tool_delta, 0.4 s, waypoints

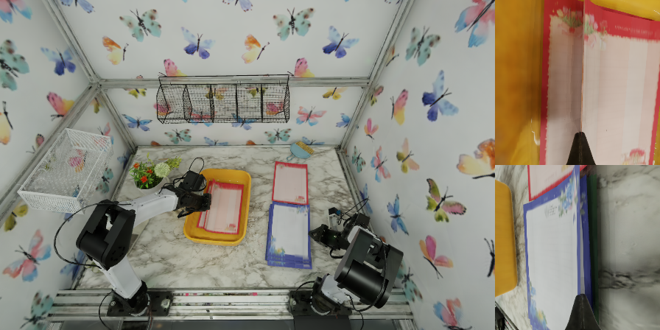R 249 861 352, -55 69 46, 74 67 -12, 2. L -177 840 470, 28 90 35, 96 -27 -8, 1. Camera 901, -1 77 63, 100 1 0

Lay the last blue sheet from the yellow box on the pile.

R500500500500500500498 L499492505503501500499
